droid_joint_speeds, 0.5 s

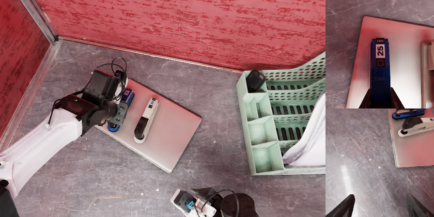R joints 34 77 50 -24 -25 -26, 255 -57 142, 25 65 -72, 93 -37 0, 80. L joints -11 121 91 -34 -2 -4, 496 210 62, 44 -5 -90, -13 -99 -1, 25. Camera 242 -4 761, 38 10 -92, 23 -97 -1

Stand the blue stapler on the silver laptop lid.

[0.00, 0.00, 0.00, 0.00, 0.00, 0.00, 0.14, 0.00, 0.02, -0.07, 0.10, 0.01, 0.01, 1.00]
